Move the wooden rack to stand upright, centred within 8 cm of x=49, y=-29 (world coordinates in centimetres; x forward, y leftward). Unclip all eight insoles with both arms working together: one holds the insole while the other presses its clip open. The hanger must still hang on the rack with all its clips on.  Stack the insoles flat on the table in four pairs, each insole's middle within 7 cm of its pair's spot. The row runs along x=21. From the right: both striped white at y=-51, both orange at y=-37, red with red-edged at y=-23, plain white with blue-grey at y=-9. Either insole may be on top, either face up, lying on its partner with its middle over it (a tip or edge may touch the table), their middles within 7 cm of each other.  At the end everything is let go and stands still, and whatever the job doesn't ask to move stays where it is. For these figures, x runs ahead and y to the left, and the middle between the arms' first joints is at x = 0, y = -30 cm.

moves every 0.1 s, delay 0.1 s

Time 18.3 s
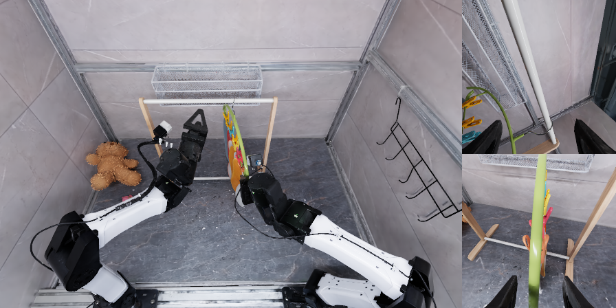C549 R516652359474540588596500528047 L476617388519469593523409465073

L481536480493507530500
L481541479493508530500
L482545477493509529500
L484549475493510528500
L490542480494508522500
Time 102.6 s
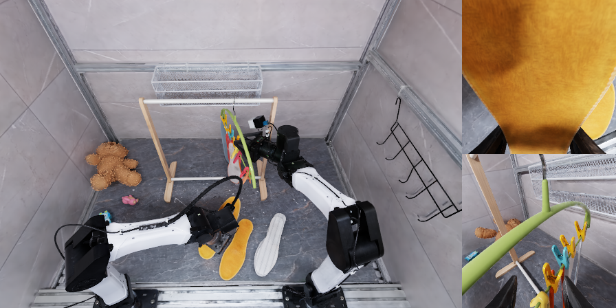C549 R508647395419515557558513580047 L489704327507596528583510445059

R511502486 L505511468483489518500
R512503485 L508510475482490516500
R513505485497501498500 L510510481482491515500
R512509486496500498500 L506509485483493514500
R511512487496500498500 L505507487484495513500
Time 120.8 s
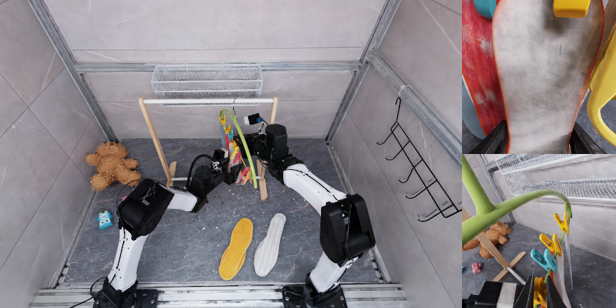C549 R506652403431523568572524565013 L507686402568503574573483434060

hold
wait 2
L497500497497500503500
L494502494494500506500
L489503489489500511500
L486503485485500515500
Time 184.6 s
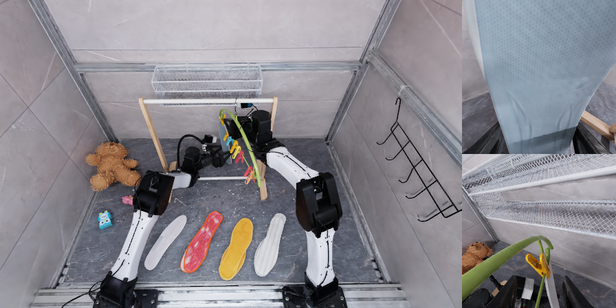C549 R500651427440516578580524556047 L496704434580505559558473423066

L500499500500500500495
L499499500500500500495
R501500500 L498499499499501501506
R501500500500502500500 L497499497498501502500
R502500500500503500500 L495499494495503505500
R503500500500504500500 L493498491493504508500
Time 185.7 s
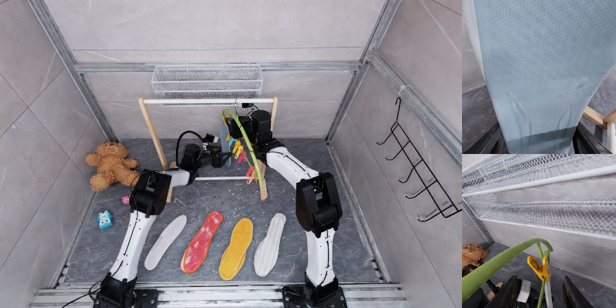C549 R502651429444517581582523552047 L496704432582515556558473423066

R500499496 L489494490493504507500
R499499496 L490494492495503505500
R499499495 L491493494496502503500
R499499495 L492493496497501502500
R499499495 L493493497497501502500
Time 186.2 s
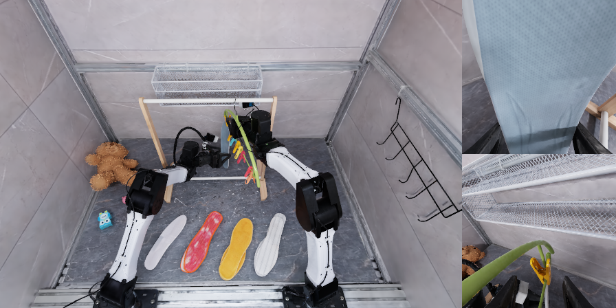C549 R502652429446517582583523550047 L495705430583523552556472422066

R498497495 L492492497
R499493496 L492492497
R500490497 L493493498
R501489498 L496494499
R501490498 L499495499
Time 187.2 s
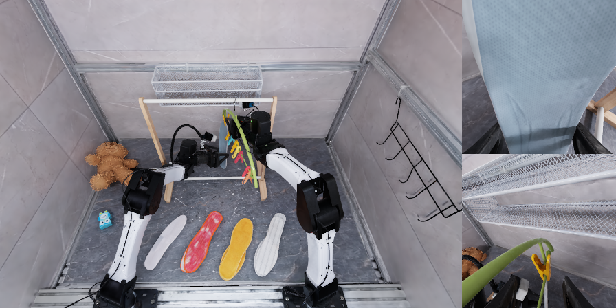C549 R502650428446516583583524550047 L493704429582527550557471423066

R500504501 L501496500
R500504501 L501496500
R500504501 L501496500
R500504501 L501497501
R500503501 L501497501
R500503501 L501497501
R497509506496500497500 L501497501
R494515512493499495500 L501497501
R489516518493498495500 L501497501
R487519521494498495500 L501498501
R488525517494498495500 L500498501
R489524514495499496500 L500498501
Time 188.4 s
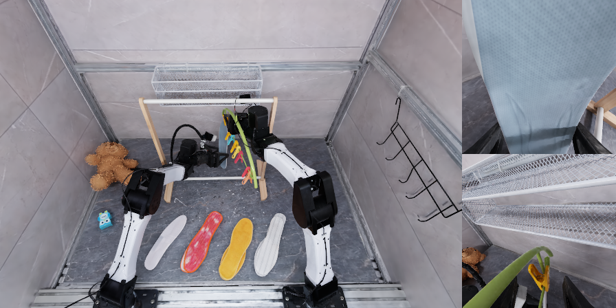C549 R500650432446520582584524549047 L493704429582526550557471423066

R489518512496499497500
R489512511498499497500
R490510510
R491511509
R493512508
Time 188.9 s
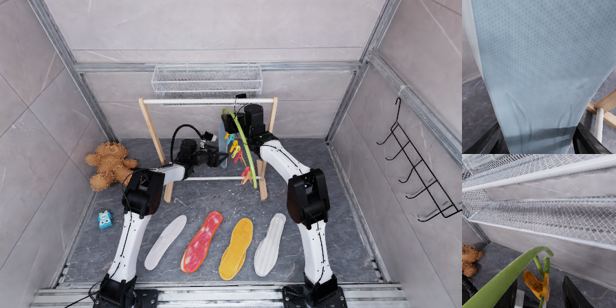C549 R497653436446522581584524550047 L493703429582526551556471423066

R495513506
R496512504498499498495
R496511504499499498495
R496510504499499498491
R496510504499499498491
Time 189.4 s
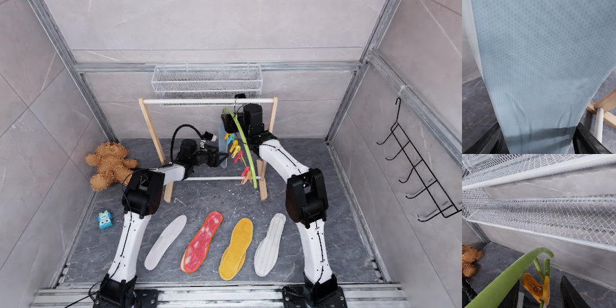C549 R497654436446523581584524549042 L493703429582526551556471423066

R496510503499499499491
R497508501499499499491
R499505501499500499492
hold
hold
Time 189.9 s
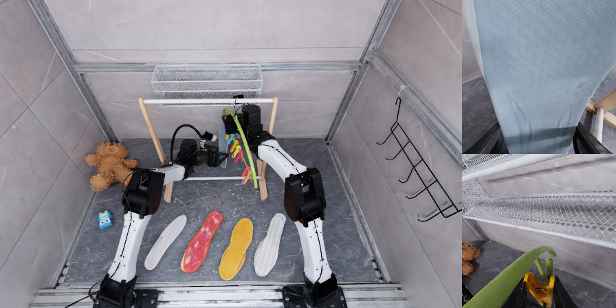C549 R496656437446524580584523550027 L493703429582526551556471423066

hold
hold
R501500501500500500495
R503500502500500500495
R504499502500500500491
R505498502500500500491
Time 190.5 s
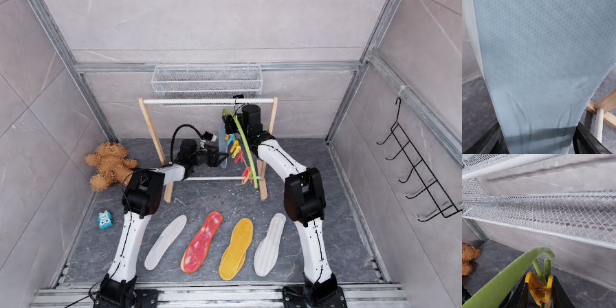C549 R496656438446525580584522550023 L493703429582526551556471423066

R504499502500500500491
R503499501500500501491
R503499501500500501492
R503499501500500501495
R503499501500500501493
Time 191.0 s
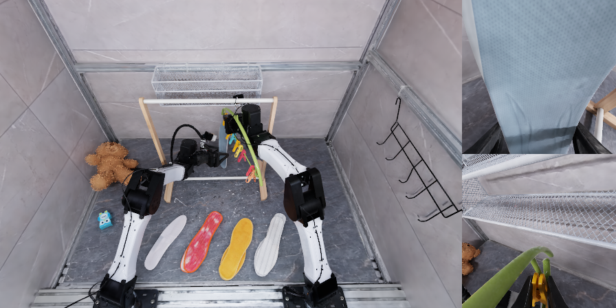C549 R496656438446525580584522550016 L493703429582526551556471423066

R502499501500500501495
R502499501500500501495
R502499501500500500506
R502499501
R502499501
R502499501
hold
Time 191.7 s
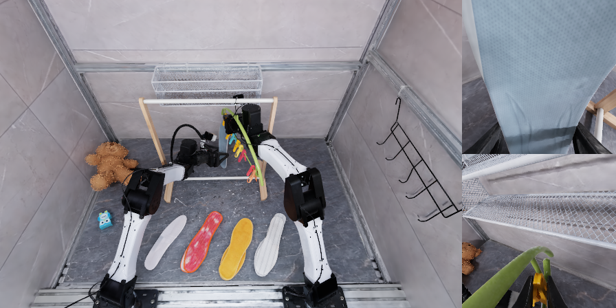C549 R496656438445525580584522550015 L493703429582526551556471423066

hold
hold
hold
hold
L496503495497500502500
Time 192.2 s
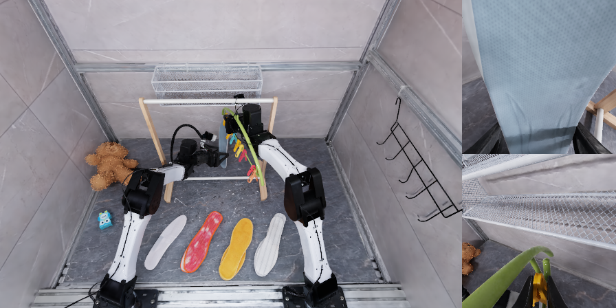C549 R496656438446525580584522550015 L493703429582526551556471423066

L493506490493500505500
L487509483487500511500
L482509477483500515500
R499498500501500501500 L484508477483505517500
R499495501502500502500 L487510478484510517500
R499493501504500503500 L497513482488517514500
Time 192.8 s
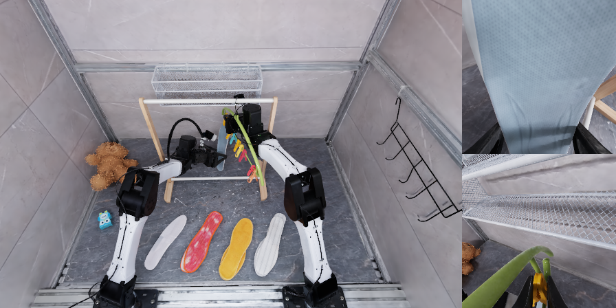C549 R496656438446525580584522550015 L490702425580540545558469425066

R498490501505500503500 L506515480490524510500
R497491500505499504500 L507517474488523511500
R496495499504499503500 L504518466485520514500
R493497497503498503500 L497513459481508516500
R493500496502498502500 L489507459481498517500
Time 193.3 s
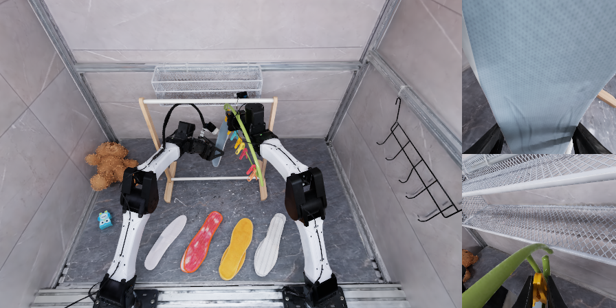C549 R499652440447519582584522549015 L488695425579554530550472418066

R493501496 L485504462482490519500
R494502496 L478491467485485520500
R494503496500499501534 L472482473487481520500
R494503496500499501534 L468483474487479521500
R494502496500499501518 L465493470485477521500
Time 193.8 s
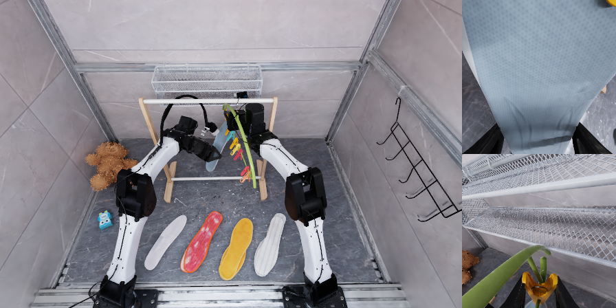C549 R498652440446518582584522550038 L483689415563572529564473428066

R496499497 L465499465483477522500
R502490493504498501500 L465504459484478521500
R507482488506498500500 L463508452484479519500
R510477486507498500500 L467511456486482516500
R514475487505500499500 L468514457488485514500
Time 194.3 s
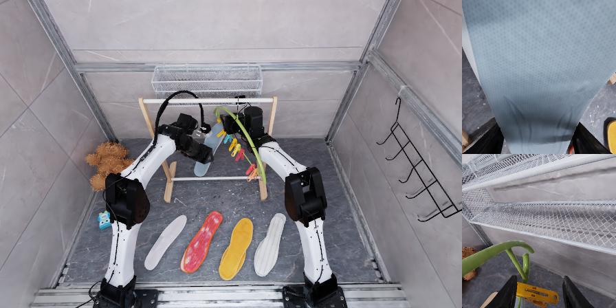C549 R496655437443517580582523553048 L474685403539587530583481448066

R514474489505501498500 L471517458489486512500
R514476489503502498500 L471522453489487511500
R513477491503502498500 L479518463492490508500
R515478490503503497500 L481516465493491507500
R517480489503504495500 L481515465494491507500
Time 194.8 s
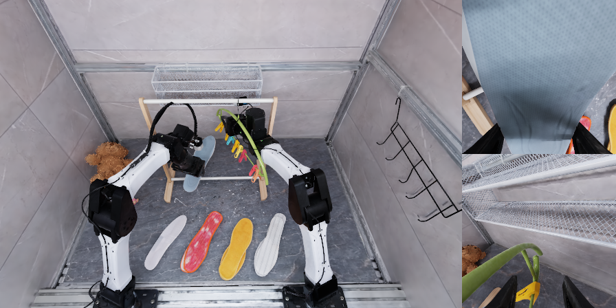C549 R497653434443517580581522554048 L465689388525594525591486462066

R519482487502505494500 L478519458493491508500
R518481490502505495500 L481516465494493507500
R515481493502504496500 L481516465494492507500
R513484496502503497500 L480517464494491507500
R511487497501503497500 L477521455492491508500
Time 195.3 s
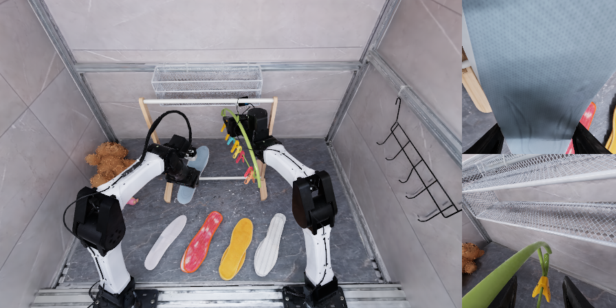C549 R499651431444518581583519553048 L460692376518596522595489470066

R511488497501503498500 L480517463493492507500
R511487497501503498500 L480517464494492508500
R510487498502502499500 L478518461493491508500
R508489499 L475523453491491509500
R506495501 L478519461492492508500
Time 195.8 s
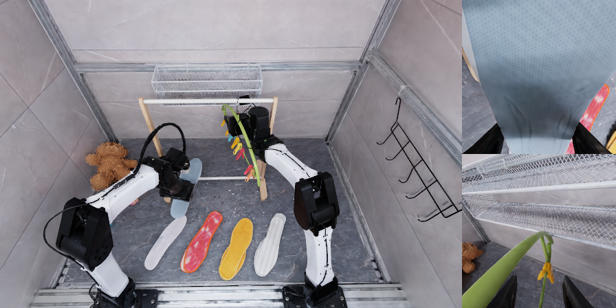C549 R501649430446518582584517552048 L454697363512598517597492478066

R502502501 L478518461492492509500
R499502501 L477519458492492509500
L473523450490491510500
L476519458491492509500
L476518458491492510500
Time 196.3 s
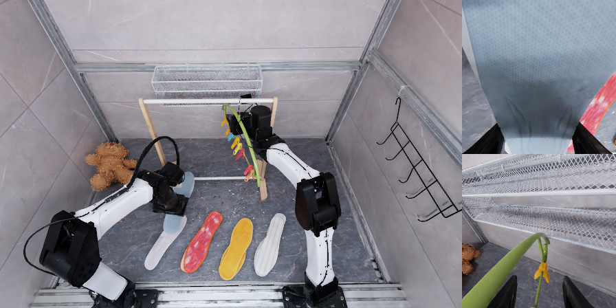C549 R503648430447519583585516551048 L449701350506599513599496486066

L475520455490491510500
L471523447489491511500
L474519456490492510500
L474519458491492510500
L475520460491493510500
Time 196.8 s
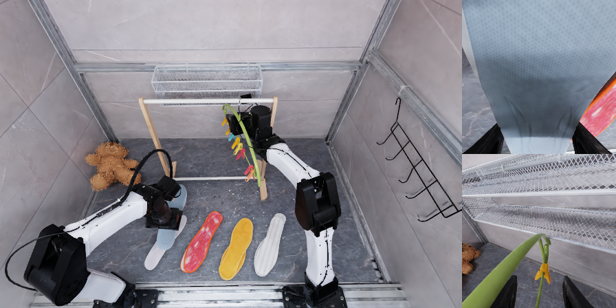C549 R503648430447518583585516551048 L444705338501600508600500494066

L475522458490493510500
L479517468492495509500
L482518475493496509500
L484520479493497508500
L485523480493497508500
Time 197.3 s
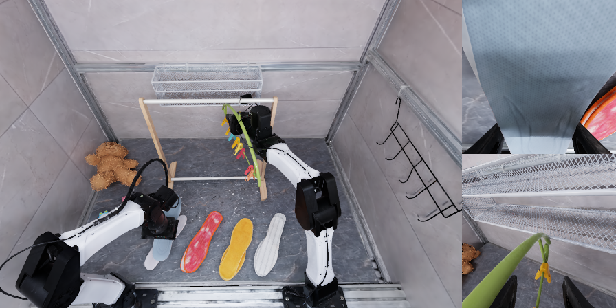C549 R503648430447518583585516551048 L440710330497600504600503499066

L486519483494498507500
L487518485494498507500
L487519486494499507500
L486520485494499507500
R500502500 L486522485493499508500
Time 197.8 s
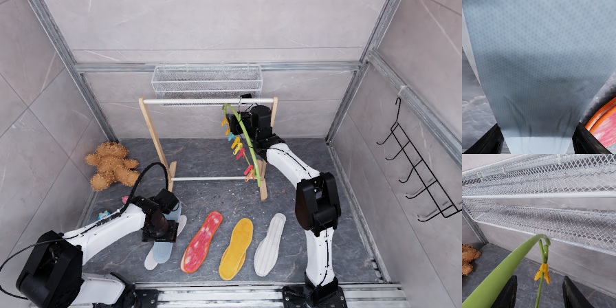C549 R503648430447518583585516551048 L440713330497600505600503500066

R500502500 L486521485493499508500
R500502500 L486519486493499507500
R500502500 L486516484493499507500
R500502500 L486513484493499507500
R500502500 L486512483493499507500
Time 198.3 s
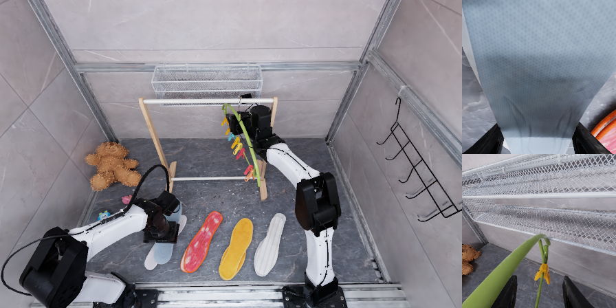C549 R503648430447518583585516551048 L440716330497600505600503501066

L486512482493499508500
L486513482493499508500
L487510484493499507500
L491506489495499505500
L494501493497500503500
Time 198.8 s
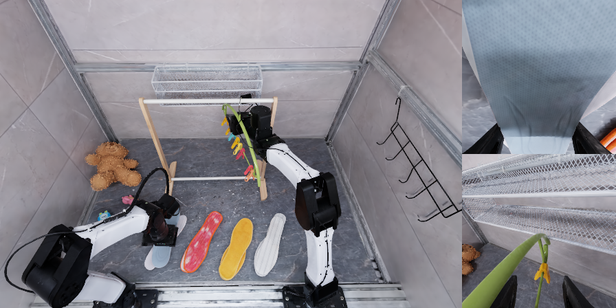C549 R503648430447518583585516551048 L438719327492600501600507501066

L497500495
L498500497
L499500498
hold
hold
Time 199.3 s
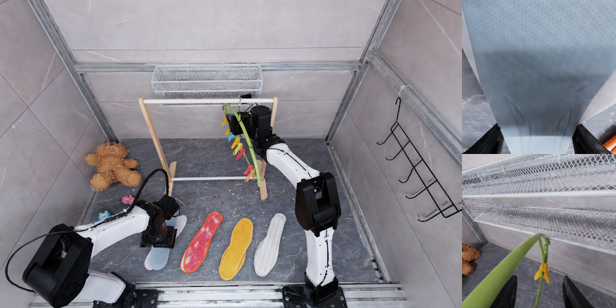C549 R503648430447518583585516551048 L436719326490600498600510501066

hold
hold
L501499501500500499523
L501498500500500499523
L501489500500500499516
L501479499
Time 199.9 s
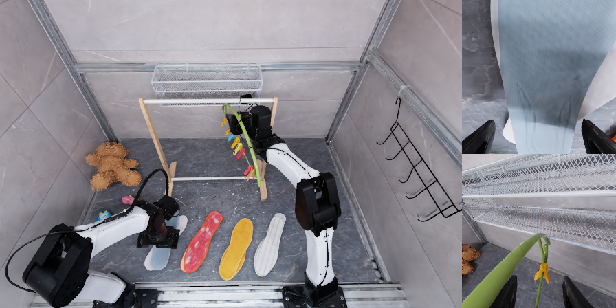C549 R503648430447518583585516551048 L436719326490599498599510501088

L502468499
L504458502502500498500
L504455502
L502455498
L500458495
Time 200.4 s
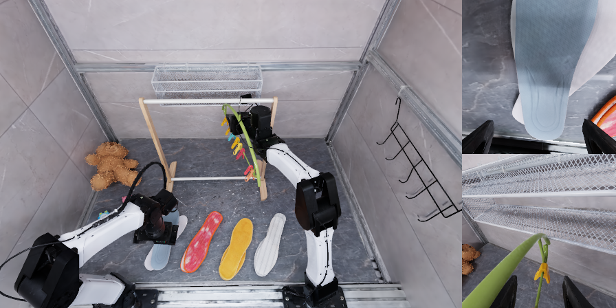C549 R503648430447518583585516551048 L437708326490600499600510501090

L500459494
L500471495
L500482496
L501491497
L502492499
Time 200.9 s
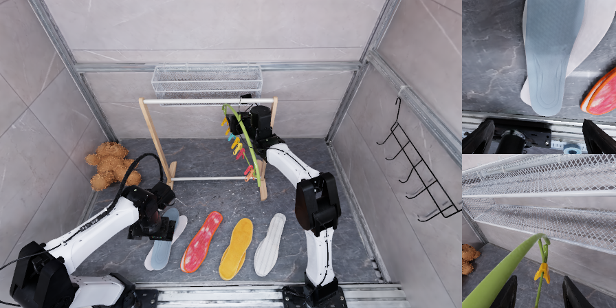C549 R503648430447518583585516551048 L436698324489599497599511500090

L503492502502499498500
L504492503503499498500
L504493503503500498500
L503495503502500498500
L502498501
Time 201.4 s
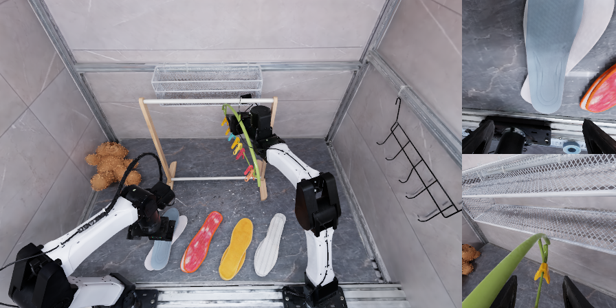C549 R503648430447518583585516551048 L436697324490599498599510501090

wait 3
R500500498
R500500496500498501500
R501500494501497502500
R501499492501496503500
R501494486503493505500
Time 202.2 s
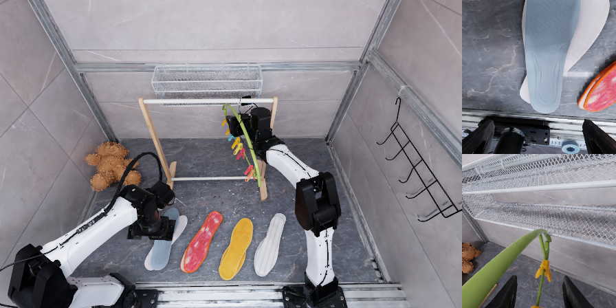C549 R502651430446519582584517551048 L437696324490600498600510501090

R503486482504491507500
R504479478505489509500
R503473476505488509500
R501470474505487509500
R499471473504487508500
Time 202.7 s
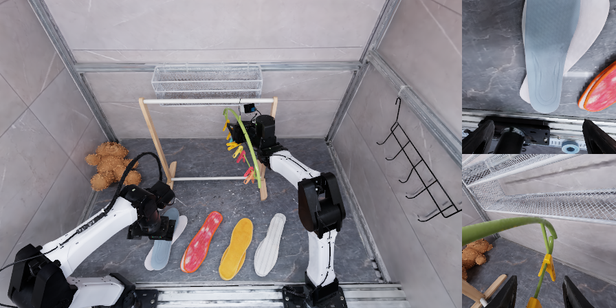C549 R503656425437516576577524559048 L437696324490600498600510501090

R499473472503487508500
R499475472502487507500
R500477472501488506500
R500478472500488505500
R501480472501490505500
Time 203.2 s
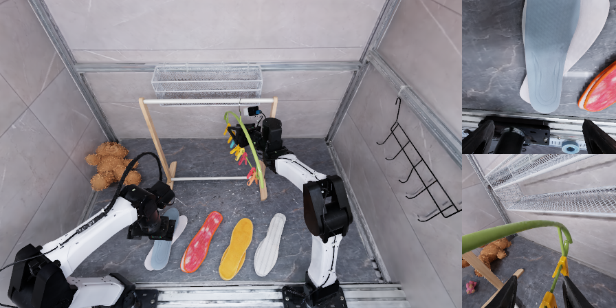C549 R503654418427512567567531567048 L437696324490600498600510501090

R502481472501492504500
R503482473501495504500
R503482474502497504500
R506483475503498505500
R507484476503499504500
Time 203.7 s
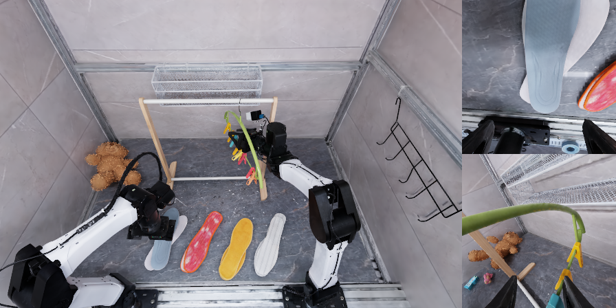C549 R504653410422511562561536570048 L437696324490600498600510501090

R509487478502500504500
R511491479
R513495481500501501500
R514499482499502500500
R515502483
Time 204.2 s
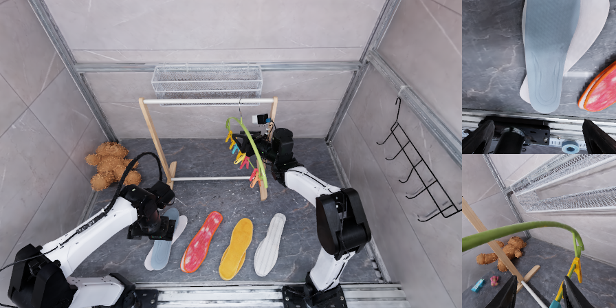C549 R507650404423504564560537571048 L437696324490600498600510501090

R515504483497501499500
R516499484497501499500
R516494483
R519489480499500499500
R523490478
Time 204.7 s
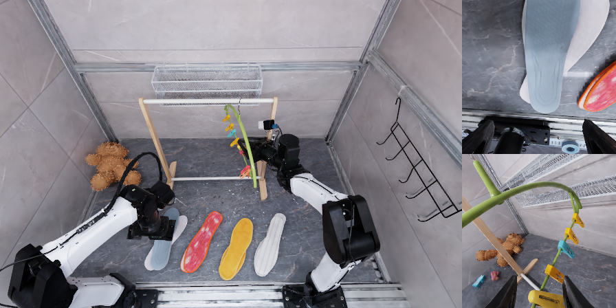C549 R513653400425507565562540567048 L437696324490600498600510501090

R530492474498500498500
R532494473
R523495477
R519496478499498498500
R516498479499498498500
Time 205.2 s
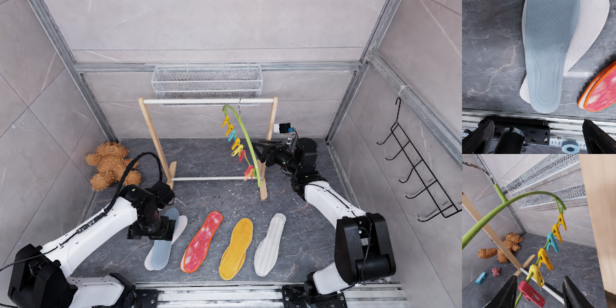C549 R525650393427508567564541565048 L437696324490600498600510501090

R518500480498498498500
R517497482
R513496483
R509498484500497498500
R507498485500498498500
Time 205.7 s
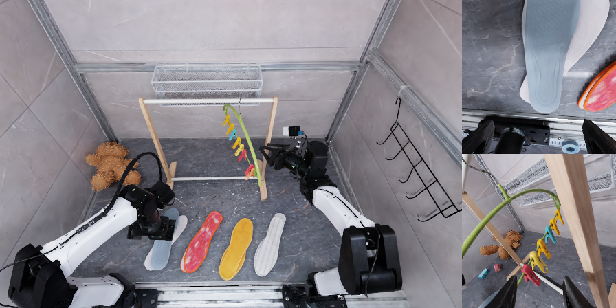C549 R531650389427510567564542564048 L437696324490600498600510501090

R507498486
R507497487
R508497487
R506497488
R503498489
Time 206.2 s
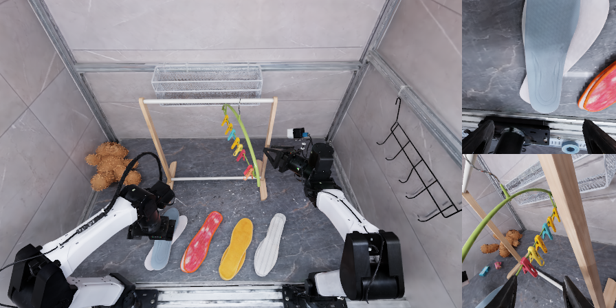C549 R535650387427510567564542564048 L437696324491600498600509501090

R501498491
R500498492
R500498492
R501498492
R501498494
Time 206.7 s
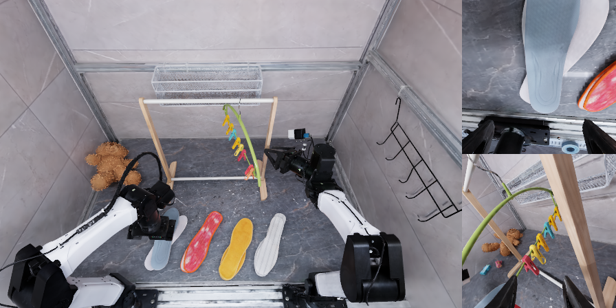C549 R535650386426510567564542565048 L437696324491600498600509501090

R500498496
hold
hold
hold
hold
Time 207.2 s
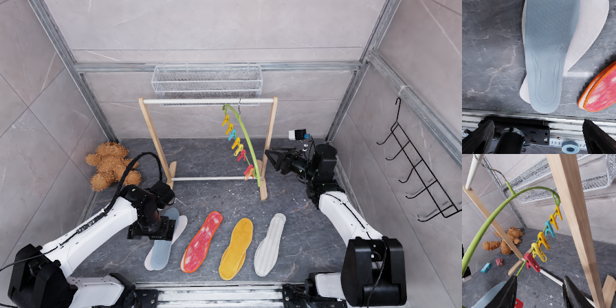C549 R535650384426511566564541565048 L437696324491600498600509501090

hold
hold
hold
hold
hold
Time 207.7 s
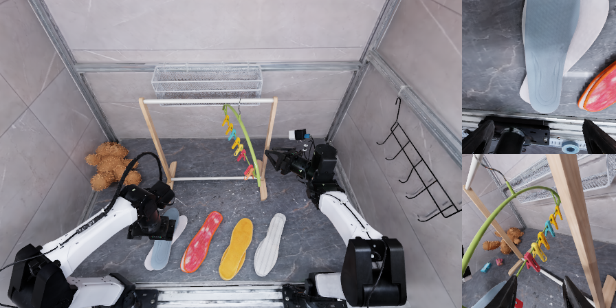C549 R535650384426511566564541565048 L437696324491600498600509501090

hold
hold
hold
hold
hold
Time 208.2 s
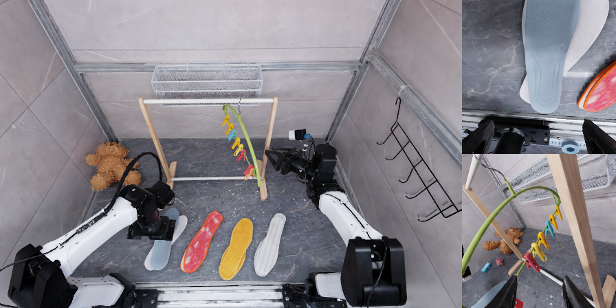C549 R535650384426511566564541565048 L437696324491600498600509501090

hold
hold
hold
hold
hold
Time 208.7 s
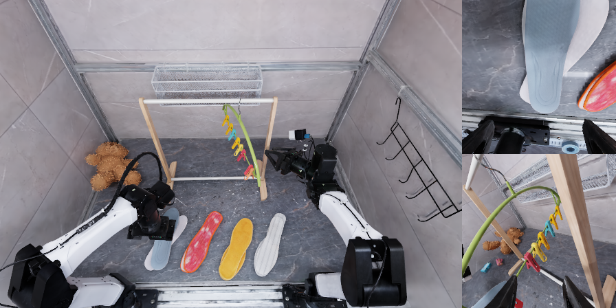C549 R535650384426511566564541565048 L437696324491600498600509501090

done
